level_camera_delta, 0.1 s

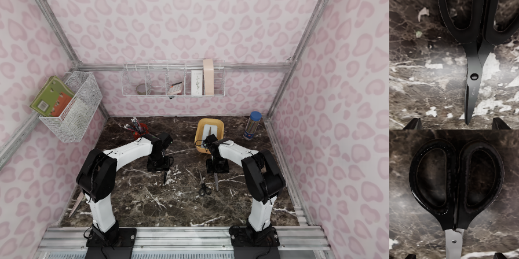R 107 845 405, 0 100 -1, 100 0 4, 58. L -186 826 405, -1 100 -5, 100 1 5, 56. Camera 885, -1 77 64, 100 1 0

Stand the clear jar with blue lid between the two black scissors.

R501458488500499500502 L476477494505496499501
